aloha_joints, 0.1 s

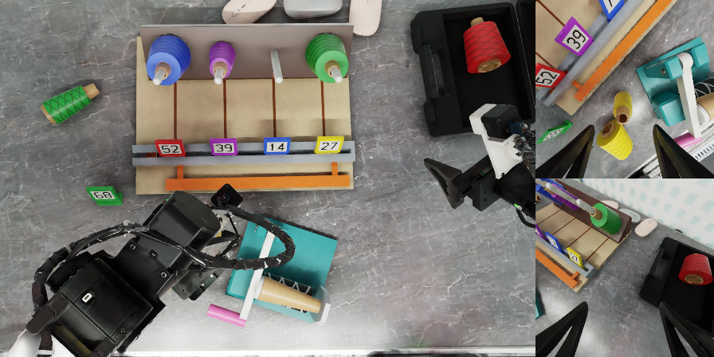R joints -16 87 59 -26 -34 -41, 384 -310 143, 60 42 -68, 59 -81 3, 91. L joints -42 89 70 -55 1 4, 246 81 125, 19 -19 -96, -70 -71 0, 74. Camera 278 -4 719, 10 -3 -99, 0 -100 3
[-0.737, 1.554, 1.217, -0.956, 0.026, 0.075, 0.81, -0.274, 1.527, 1.022, -0.455, -0.597, -0.708, 0.99]

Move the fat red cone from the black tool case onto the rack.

[-0.733, 1.553, 1.238, -0.996, 0.026, 0.080, 0.82, -0.323, 1.781, 1.282, -0.450, -0.476, -0.580, 1.00]
